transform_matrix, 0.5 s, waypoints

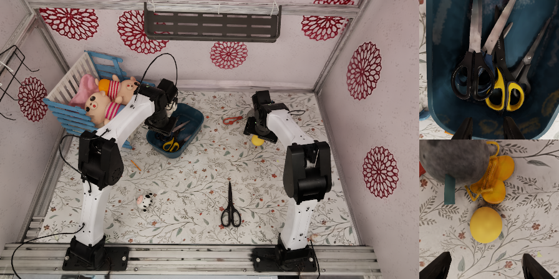R 444 -259 87, 30 -11 -95, -34 -94 0, 79. L 440 118 104, 13 -2 -99, -36 -93 -3, 31. Camera -107 -39 918, 53 -2 -85, 0 -100 2
right matrix: 0.891 -0.342 0.300 0.444 -0.322 -0.940 -0.113 -0.259 0.320 0.004 -0.947 0.087; gripper: 0.079
left matrix: 0.924 -0.359 0.132 0.440 -0.361 -0.933 -0.016 0.118 0.129 -0.033 -0.991 0.104; gripper: 0.031

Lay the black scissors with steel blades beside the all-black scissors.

right matrix: 0.891 -0.340 0.301 0.445 -0.321 -0.940 -0.113 -0.260 0.321 0.004 -0.947 0.087
left matrix: 0.898 -0.426 0.108 0.464 -0.423 -0.905 -0.048 0.136 0.118 -0.003 -0.993 0.098
